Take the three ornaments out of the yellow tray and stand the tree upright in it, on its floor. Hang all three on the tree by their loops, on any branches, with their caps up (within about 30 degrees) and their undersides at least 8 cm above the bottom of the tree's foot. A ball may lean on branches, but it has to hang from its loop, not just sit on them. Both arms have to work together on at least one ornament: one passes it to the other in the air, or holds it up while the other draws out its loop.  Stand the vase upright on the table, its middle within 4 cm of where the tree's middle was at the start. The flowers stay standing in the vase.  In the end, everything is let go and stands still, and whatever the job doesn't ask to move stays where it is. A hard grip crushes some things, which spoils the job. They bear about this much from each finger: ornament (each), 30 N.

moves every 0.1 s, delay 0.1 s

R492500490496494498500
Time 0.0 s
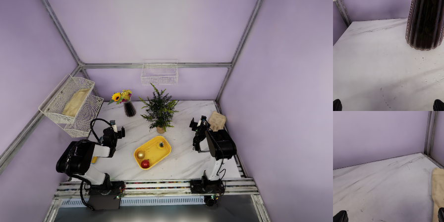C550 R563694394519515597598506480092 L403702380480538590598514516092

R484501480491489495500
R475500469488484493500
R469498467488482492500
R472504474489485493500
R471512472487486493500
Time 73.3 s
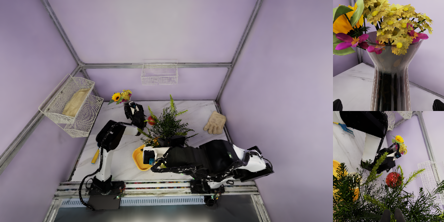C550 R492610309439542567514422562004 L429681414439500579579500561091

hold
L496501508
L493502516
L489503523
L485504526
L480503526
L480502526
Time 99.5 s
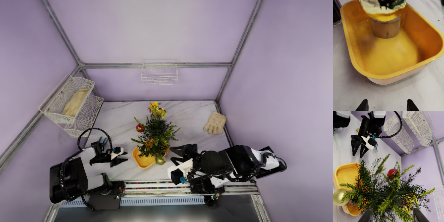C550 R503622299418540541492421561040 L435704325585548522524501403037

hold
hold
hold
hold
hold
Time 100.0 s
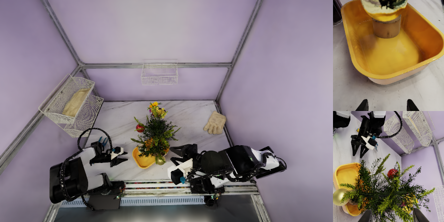C550 R503622299418540541492421561040 L435704326585548522525501403037

done
